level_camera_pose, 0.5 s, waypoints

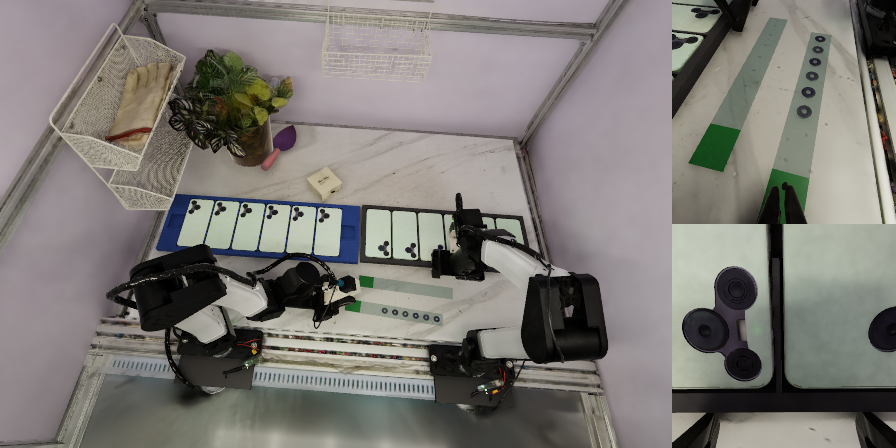R 332 903 362, 0 99 13, 100 1 -7, 82. L 58 879 273, 85 52 8, 9 -1 -100, 2. Camera 919, 2 87 49, 100 -2 0
R583726341500599513600501493082 L514720318585552508509499400002

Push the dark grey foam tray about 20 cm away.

R583725348501599516600500493082 L514720318585551508509499400002
